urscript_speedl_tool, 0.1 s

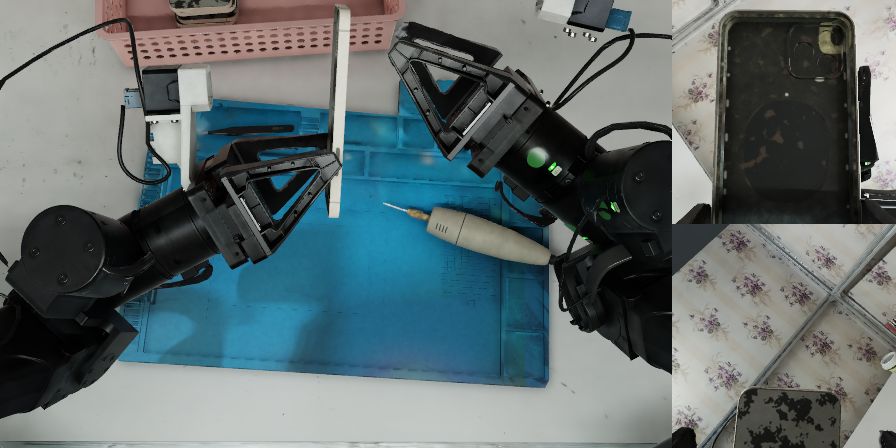R 54 515 305, -79 -31 53, 11 78 62, 86. L -11 568 245, 88 -23 41, 5 -81 -58, 70. Camera 859, 0 95 32, 100 0 0

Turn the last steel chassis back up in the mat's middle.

speedl(in_tool([0.000, 0.000, 0.000, 0.00, 0.00, 0.00]), a=5) # right
rq_move(1) # right
speedl(in_tool([0.007, 0.006, 0.002, -0.01, 0.03, 0.06]), a=5) # left
rq_move(169) # left
